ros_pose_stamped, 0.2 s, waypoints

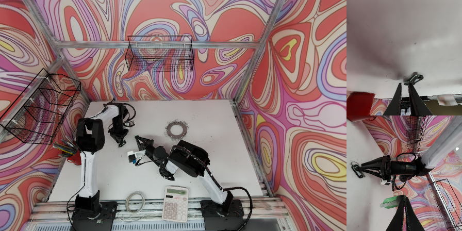R 321 122 138, 68 72 13, 8 -25 97, 2. L 370 261 21, -34 11 -93, -33 -94 1, 14. Camera -121 -65 873, 63 -1 -77, -2 -100 0
right_pose: {position: {x: 0.3211, y: 0.1216, z: 0.1382}, orientation: {x: 0.310, y: 0.581, z: 0.727, w: 0.195}}
right_gripper: {position: 0.0016}
left_pose: {position: {x: 0.3701, y: 0.2609, z: 0.0213}, orientation: {x: -0.969, y: 0.165, z: 0.181, w: 0.025}}
left_gripper: {position: 0.0136}

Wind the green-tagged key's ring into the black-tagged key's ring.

right_pose: {position: {x: 0.3208, y: 0.1209, z: 0.1423}, orientation: {x: 0.308, y: 0.576, z: 0.732, w: 0.196}}
right_gripper: {position: 0.0000}
left_pose: {position: {x: 0.3612, y: 0.2628, z: 0.0246}, orientation: {x: -0.965, y: 0.163, z: 0.204, w: 0.029}}
left_gripper: {position: 0.0138}
